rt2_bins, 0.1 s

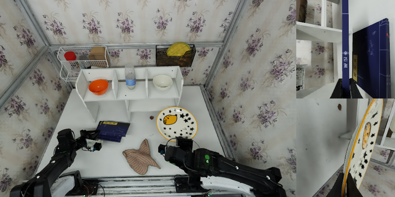R 166 -226 206, 85 -2 -52, 52 1 85, 4. L 267 230 107, 71 -60 -37, -42 6 -90, 9. Camera -144 -63 876, 66 -1 -75, -2 -100 -1

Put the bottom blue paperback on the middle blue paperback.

0 129 137 128 128 126 136 255 130 135 124 128 130 133 255
